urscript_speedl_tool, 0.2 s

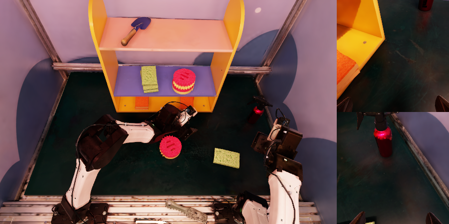R 409 693 347, 30 67 68, 91 1 -41, 71. L 119 786 483, 74 50 46, 49 8 -87, 94. Camera 857, 2 82 57, 100 -3 0

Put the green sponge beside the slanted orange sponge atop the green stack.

speedl(in_tool([0.000, 0.000, 0.000, 0.00, 0.00, 0.00]), a=5) # right
rq_move(71) # right
speedl(in_tool([0.026, 0.111, 0.032, -0.49, 0.00, 0.23]), a=5) # left
rq_move(10) # left
